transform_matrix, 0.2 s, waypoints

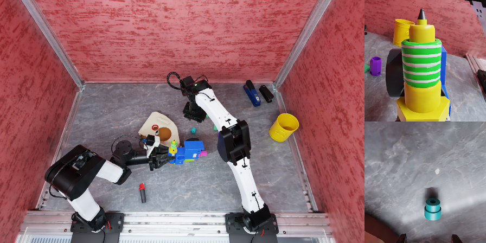R 438 -87 87, 6 1 -100, -37 -93 -3, 34. L 241 14 143, 13 -99 -4, -96 -14 23, 36. Camera -83 -38 924, 52 1 -85, 1 -100 -1
right matrix: 0.926 -0.373 0.059 0.438 -0.374 -0.927 0.010 -0.087 0.051 -0.031 -0.998 0.087; gripper: 0.034
left matrix: 0.232 -0.963 0.134 0.241 -0.008 -0.139 -0.990 0.014 0.973 0.229 -0.041 0.143; gripper: 0.036

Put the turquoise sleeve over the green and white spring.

right matrix: 0.924 -0.382 0.016 0.435 -0.382 -0.924 -0.005 -0.090 0.017 -0.002 -1.000 0.070
left matrix: 0.230 -0.963 0.142 0.241 0.001 -0.146 -0.989 0.014 0.973 0.228 -0.033 0.143; gripper: 0.000
